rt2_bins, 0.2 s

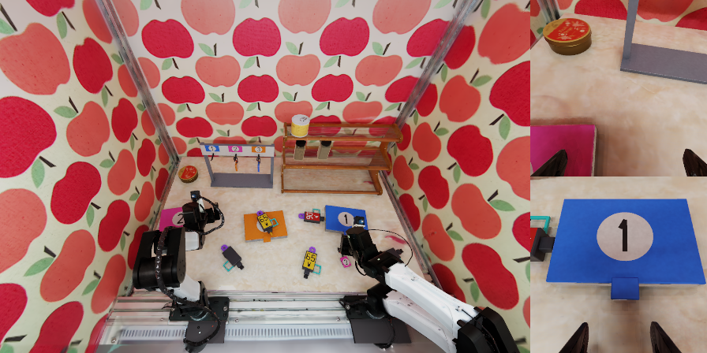R 231 -266 56, 69 -10 -72, -15 -99 -1, 52. L 380 338 67, 87 4 -49, 10 -99 10, 95. Camera -131 77 889, 64 0 -77, -1 -100 0

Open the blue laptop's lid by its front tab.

0 128 128 128 128 128 128 118 128 128 128 128 128 128 0
